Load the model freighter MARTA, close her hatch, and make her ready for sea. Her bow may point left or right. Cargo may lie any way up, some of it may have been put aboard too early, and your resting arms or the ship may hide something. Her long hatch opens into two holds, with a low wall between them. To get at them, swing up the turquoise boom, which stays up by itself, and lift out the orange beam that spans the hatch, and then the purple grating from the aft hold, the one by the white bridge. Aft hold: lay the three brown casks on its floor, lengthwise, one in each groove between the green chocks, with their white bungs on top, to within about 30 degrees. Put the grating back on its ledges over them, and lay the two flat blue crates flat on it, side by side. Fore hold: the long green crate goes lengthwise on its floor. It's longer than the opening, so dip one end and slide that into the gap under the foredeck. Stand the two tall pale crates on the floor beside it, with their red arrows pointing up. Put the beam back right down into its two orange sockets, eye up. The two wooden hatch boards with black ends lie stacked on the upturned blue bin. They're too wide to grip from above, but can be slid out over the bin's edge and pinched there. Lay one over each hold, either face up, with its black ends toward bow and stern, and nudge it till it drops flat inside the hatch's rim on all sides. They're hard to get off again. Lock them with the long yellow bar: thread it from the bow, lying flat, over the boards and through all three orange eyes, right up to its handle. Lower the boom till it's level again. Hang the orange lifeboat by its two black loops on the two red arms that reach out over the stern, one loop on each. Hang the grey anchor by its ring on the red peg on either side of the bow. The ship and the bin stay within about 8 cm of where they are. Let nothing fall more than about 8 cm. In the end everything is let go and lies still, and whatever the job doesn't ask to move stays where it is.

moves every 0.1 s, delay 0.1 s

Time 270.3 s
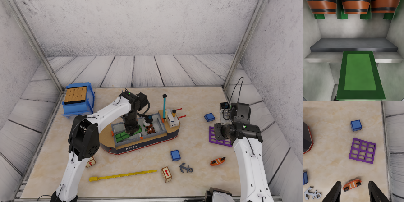C549 R576668351512583554599487498045 L469701368491599497530500404026

hold
L498500501500501500508
L496501500
L493501500500501501500
L491501499
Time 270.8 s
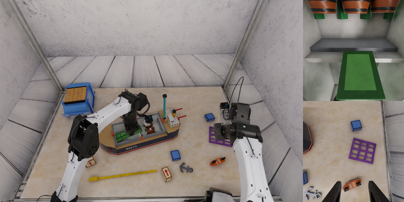C549 R576668351512583554599487498045 L468701367490599497529500404026

L490501500500501502500
L489501501
L489501501500501502500
L488501501
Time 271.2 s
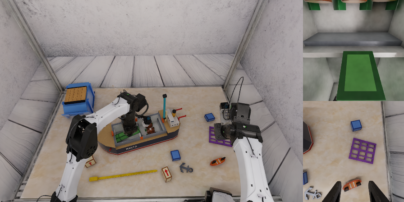C549 R576668351512583554599487498045 L466702366489599496529500404026

L491500501
L492500501500500501500
L493500502
L494499502
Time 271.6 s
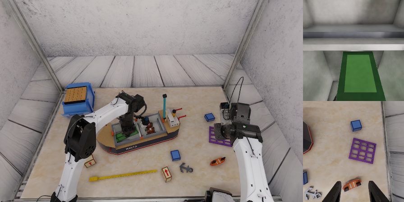C549 R576668351512583554599487498045 L463703366487599495529499404026

L495498502
L497496503
L498496503
L498497503
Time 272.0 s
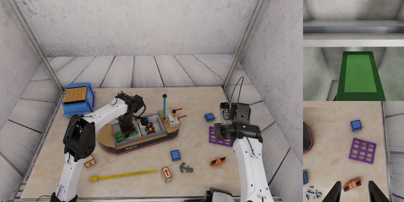C549 R576668351512583554599487498045 L462703366487599495529499404026

L498497503
L499497502
L500498501
hold
hold
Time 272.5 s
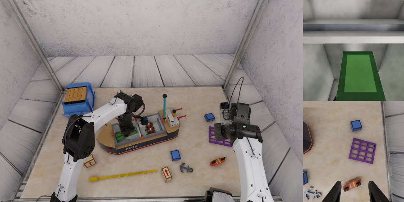C549 R576668351512583554599487498045 L462702366487599496529500404026

hold
L500502501500500501500
L500504502500500502500
L501507502499500503500
L501510502499500504500
L502514502499500505500
L502518500497500505500
L501519500497499505500
L502520499496499505500
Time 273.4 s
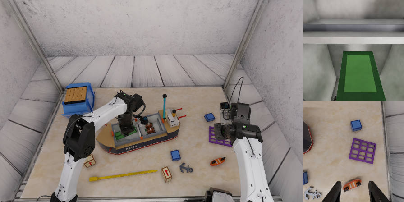C549 R576668351512583554599487498045 L462703368485599497529502404026

L503520498497499504500
L503519498497499504500
L503520498497499504500
L503522498496499504500
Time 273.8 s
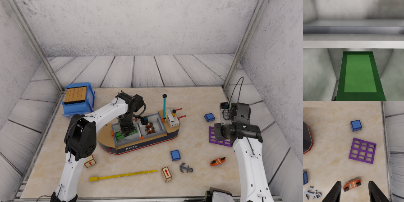C549 R576668351512583554599487498045 L462703368484599497529502404026

L503522498496499504500
L503522498496499504500
L503521498496499503500
L503521498496499503500
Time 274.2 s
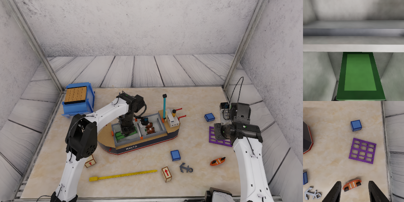C549 R576668351512583554599487498045 L462704368483599497528502404026

L502520498497499503500
L502520498497499503500
L502517497497499503500
L502511498
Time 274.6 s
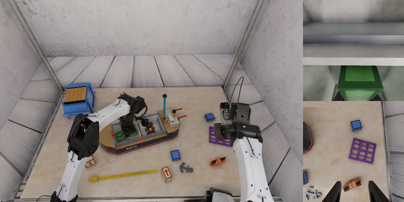C549 R576668351512583554599487498045 L462708368480598495528501404026

L502504498
L502499499
L502499499
L502499499
